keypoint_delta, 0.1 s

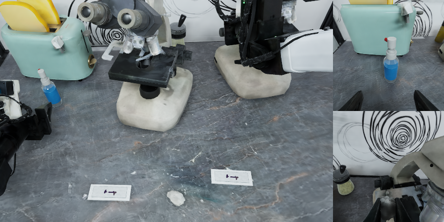R 182 329 594, 9 24 97, 98 -17 -5, 23. L -341 477 440, 4 23 97, 100 -1 -4, 72. Camera 553, -1 75 66, 100 2 0

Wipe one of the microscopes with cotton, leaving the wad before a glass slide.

R502510500517500499502501497 L500500500496500500505500499
